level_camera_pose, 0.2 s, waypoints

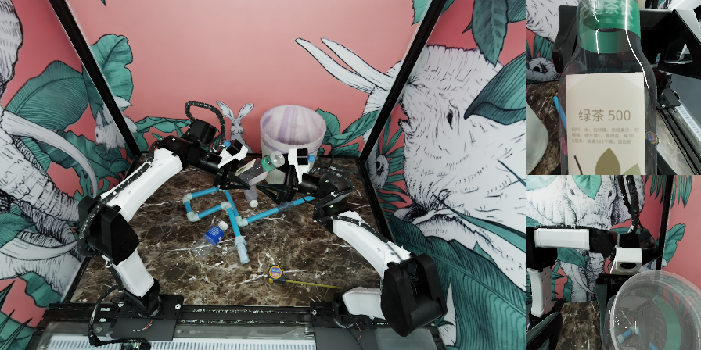R 15 489 431, -97 -20 17, 18 -3 98, 91. L -31 548 458, 92 35 -20, -21 -2 -98, 50. Camera 882, 2 76 65, 100 -2 0
R504622358403480517518497598091 L492637365592535480479498402050

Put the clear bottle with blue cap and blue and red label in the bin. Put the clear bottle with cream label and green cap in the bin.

R499626363404484521521503598092 L492637364592535480479498402036
